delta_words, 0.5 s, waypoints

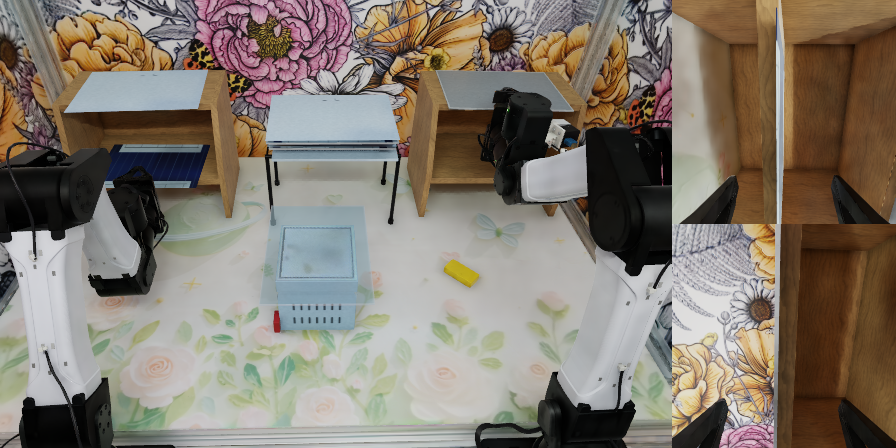R 320 417 793, 18 5 98, 1 100 -5, 79. L -366 553 730, -23 2 97, -1 -100 2, 71. Camera 664, 1 66 75, 100 -2 0

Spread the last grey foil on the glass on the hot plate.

R right 12 up 7 away 2 tipaway 2 cw 2 tipleft 1 close 10 L right 0 tipaway 0 close 1
